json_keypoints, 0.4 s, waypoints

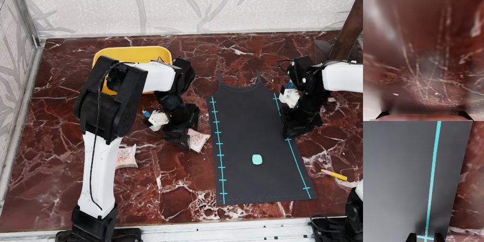R 284 -208 21, 2 14 -99, 12 -98 -14, 19. L 288 72 14, -15 -34 -93, 92 -40 0, 64. Camera -315 130 883, 61 -3 -79, -5 -100 0
{"right": {"points": [281.1, -224.9, 140.1, 281.4, -189.1, 23.9, 286.1, -227.3, 18.7]}, "left": {"points": [306.4, 113.0, 125.7, 326.7, 55.5, 14.2, 250.0, 88.7, 14.4]}}

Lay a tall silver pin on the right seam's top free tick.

{"right": {"points": [278.3, -227.8, 179.0, 279.7, -191.6, 63.0, 284.5, -230.0, 57.6]}, "left": {"points": [306.3, 113.1, 125.7, 316.8, 59.8, 14.2, 259.9, 84.4, 14.4]}}
